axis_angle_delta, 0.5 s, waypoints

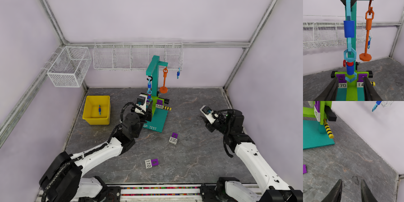R 345 -246 205, 81 38 -44, 56 -71 43, 30. L 368 69 296, 95 -32 1, -32 -95 -1, 42. Camera -102 56 877, 63 -1 -77, -1 -100 1

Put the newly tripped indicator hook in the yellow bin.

right position: -8.0 -3.1 0.4; rotation: 0.40 0.77 -0.49 31.6; gripper: 3.1
left position: -0.1 -0.1 -0.2; rotation: 0.39 0.92 -0.08 0.3; gripper: 4.2
